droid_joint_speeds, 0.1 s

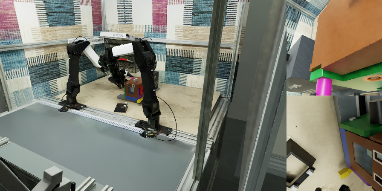R joints 77 100 86 -71 27 0, 153 5 147, 44 -3 -90, 87 -24 43, 24. L joints -18 98 47 24 46 76, 370 60 123, 36 -87 -33, -65 2 -76, 37. Camera -864 -705 576, 82 44 -37, 47 -88 0

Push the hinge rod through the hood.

[0.15, 0.07, -0.16, 0.09, -0.03, -0.49, 0.73, -0.02, 0.20, -0.24, 0.89, -0.08, 0.29, 0.75]
